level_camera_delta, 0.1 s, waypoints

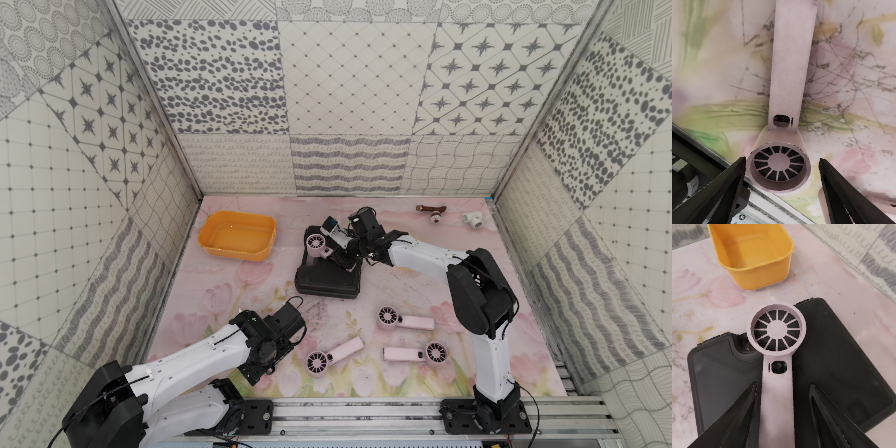R 6 789 539, -59 72 37, 53 0 85, 51. L -168 838 238, -10 99 12, 71 -1 70, 78. Camera 886, 1 77 64, 100 -1 0

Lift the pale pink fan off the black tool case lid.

R496514497500499500499 L495514500499501502499
